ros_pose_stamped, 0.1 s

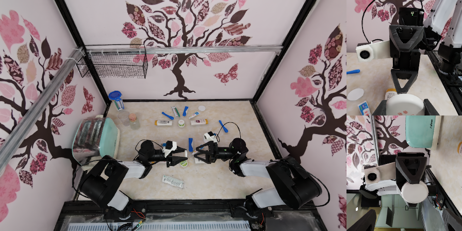R 213 -50 186, 3 100 1, 3 0 -100, 76. L 208 13 178, 3 -100 -1, -100 -3 0, 40. Camera -127 63 881, 64 0 -77, -1 -100 -1
right_pose: {position: {x: 0.2131, y: -0.0498, z: 0.1864}, orientation: {x: -0.705, y: 0.002, z: -0.021, w: 0.709}}
right_gripper: {position: 0.0757}
left_pose: {position: {x: 0.2084, y: 0.0129, z: 0.1782}, orientation: {x: 0.512, y: -0.494, z: 0.505, w: 0.489}}
left_gripper: {position: 0.0398}

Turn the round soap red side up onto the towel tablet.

right_pose: {position: {x: 0.2099, y: -0.0653, z: 0.1726}, orientation: {x: -0.723, y: -0.002, z: 0.005, w: 0.691}}
right_gripper: {position: 0.0507}
left_pose: {position: {x: 0.2070, y: 0.0176, z: 0.1614}, orientation: {x: 0.579, y: -0.525, z: 0.456, w: 0.426}}
left_gripper: {position: 0.0245}
